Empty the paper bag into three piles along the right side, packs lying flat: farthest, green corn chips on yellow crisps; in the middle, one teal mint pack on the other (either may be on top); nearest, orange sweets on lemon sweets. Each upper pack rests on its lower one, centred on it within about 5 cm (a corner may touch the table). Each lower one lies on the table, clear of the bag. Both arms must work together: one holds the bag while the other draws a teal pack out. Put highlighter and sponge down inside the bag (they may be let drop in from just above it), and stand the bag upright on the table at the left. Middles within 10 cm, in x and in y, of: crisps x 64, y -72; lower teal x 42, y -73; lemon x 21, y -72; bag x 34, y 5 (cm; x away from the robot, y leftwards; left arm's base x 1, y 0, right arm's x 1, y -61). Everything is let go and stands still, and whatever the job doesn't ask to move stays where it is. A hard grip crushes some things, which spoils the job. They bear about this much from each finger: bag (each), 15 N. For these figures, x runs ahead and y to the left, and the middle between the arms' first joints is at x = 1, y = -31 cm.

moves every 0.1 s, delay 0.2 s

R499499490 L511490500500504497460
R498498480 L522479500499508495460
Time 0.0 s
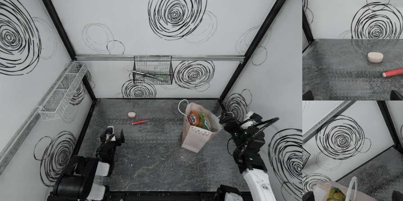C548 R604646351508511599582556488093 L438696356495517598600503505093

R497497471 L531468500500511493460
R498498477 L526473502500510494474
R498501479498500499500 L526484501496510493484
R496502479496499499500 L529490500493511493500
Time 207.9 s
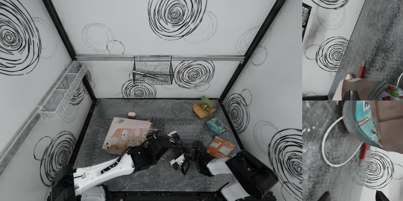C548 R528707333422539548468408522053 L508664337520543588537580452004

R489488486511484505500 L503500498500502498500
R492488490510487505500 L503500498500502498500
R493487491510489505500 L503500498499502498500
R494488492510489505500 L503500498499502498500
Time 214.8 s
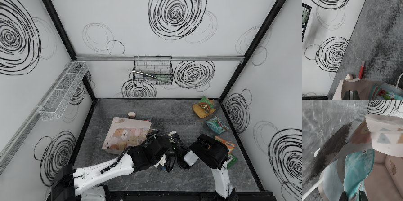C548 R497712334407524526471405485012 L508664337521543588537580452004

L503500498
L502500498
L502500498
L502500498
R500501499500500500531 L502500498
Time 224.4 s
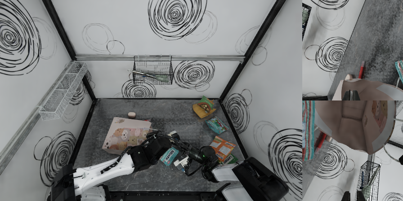C548 R531686332418507556474407474007 L508664337521543588537580452004

L502500498
L502500498
R501501500500501500508 L502500498
L502500498
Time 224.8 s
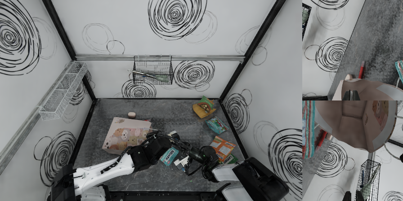C548 R531686332418507557474407474005 L508664337521543588537580452004

L502500498
R501501500500500500508 L502500498
L502500498
L502500498
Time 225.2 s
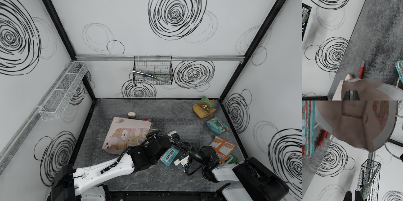C548 R532686332418507557474407474003 L508664337521543588537580452004

R500502499 L502500498
R500503499 L502500498
R500503499 L502500498
R500502499499500500514 L502500498
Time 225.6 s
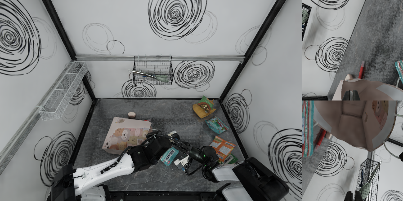C548 R532686332419506558474407473002 L508664337521543588537580452004

L502500498
R500500499499500500496 L502500498
R499500500500500500495 L502500498
R499500500500500500496 L502500498
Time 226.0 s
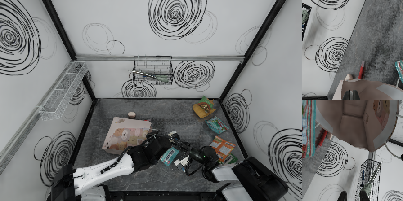C548 R532686332419507558474407474012 L508664337521543588537580452004

L502500498
L502500498
R500500500500500500506 L502500498
R500500500500500500506 L502500498
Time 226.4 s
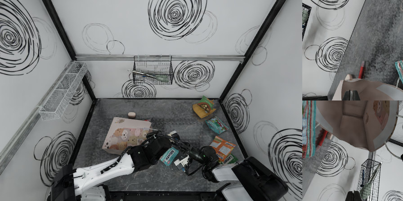C548 R532686332419507558474407474000 L508664337521543588537580452004

R505506493493502497538 L502500498
R509513486486503494537 L502500498
R513519481480504491519 L502500498
R513530478474505489500 L502500498
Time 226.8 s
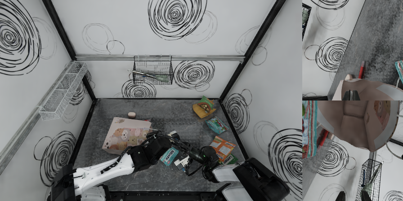C548 R533686331419508558473407475028 L508664337521543588537580452004

R514544477468505486500 L502500498
R515551476464506485500 L502500498
R516553477464506485500 L502500498
R514551477466506485500 L502500498
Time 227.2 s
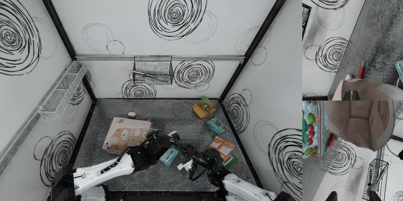C548 R536686325422521559467406489038 L508664337521543588537580452004

R511549481471506487500 L502500498
R508543484476505490500 L502500498
R506535488482504493500 L502500498
R504523493488503496500 L502500498
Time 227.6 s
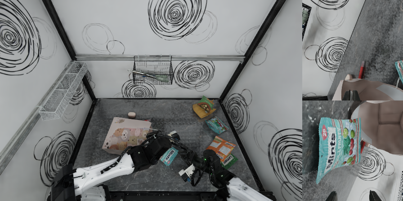C548 R539700319430546554455412517038 L508664337521543588537580452004

R502519493490502497500 L502500498
R501517493492502498500 L502500498
R501517493493501498500 L502500498
R501516494494501498500 L502500498
